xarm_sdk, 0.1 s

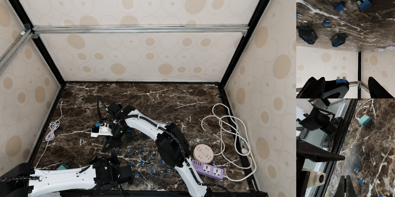R 217 128 145, -53 62 -58, 84 27 -48, 4. L 194 128 136, 78 26 -57, -35 94 -5, 69. Camera -100 -74 929, 62 -1 -79, -2 -100 -1
right.set_servo_cartesian([217.2, 127.6, 145.3, -140.5, -41.3, 79.1])
right.set_gripper_position(36)
left.set_servo_cartesian([193.9, 128.3, 135.9, -175.1, 55.2, -155.5])
left.set_gripper_position(619)

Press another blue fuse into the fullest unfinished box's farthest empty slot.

right.set_servo_cartesian([261.0, 67.0, 143.7, -146.2, -43.0, 80.0])
right.set_gripper_position(0)
left.set_servo_cartesian([198.2, 188.1, 135.1, -168.9, 41.6, -133.0])
left.set_gripper_position(628)
